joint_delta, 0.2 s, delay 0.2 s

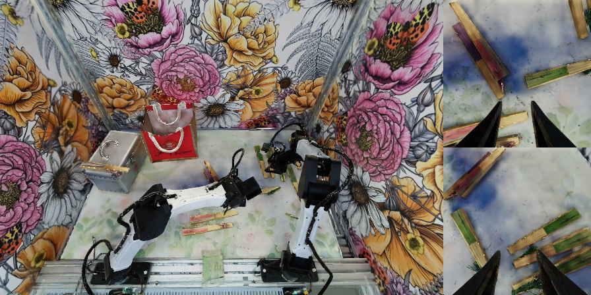R joints -11 119 89 -53 -36 -77, 428 -290 79, 22 55 -80, 93 -38 -1, 57. L joints -64 128 104 -50 -25 -56, 273 -110 69, 49 -4 -87, -8 -100 0, 45. Camera -134 -59 878, 65 -1 -76, -1 -100 0

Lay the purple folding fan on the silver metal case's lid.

R499474498462488477501 L482558588348424246501
